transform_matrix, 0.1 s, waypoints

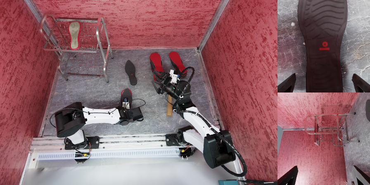R 301 -136 256, 69 72 -1, -1 0 -100, 94. L 163 37 28, 43 0 -90, -3 -100 -2, 95. Camera -148 -24 955, 46 -2 -89, -4 -100 1
right matrix: 0.721 -0.014 0.693 0.301 -0.693 -0.002 0.721 -0.136 -0.009 -1.000 -0.011 0.256; gripper: 0.094
left matrix: 0.900 -0.027 0.435 0.163 -0.031 -1.000 0.003 0.037 0.435 -0.016 -0.901 0.028; gripper: 0.095

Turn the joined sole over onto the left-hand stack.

right matrix: 0.714 -0.015 0.700 0.301 -0.700 -0.005 0.714 -0.136 -0.007 -1.000 -0.014 0.256; gripper: 0.095
left matrix: 0.900 -0.021 0.436 0.163 -0.022 -1.000 -0.003 0.037 0.436 -0.006 -0.900 0.028; gripper: 0.052
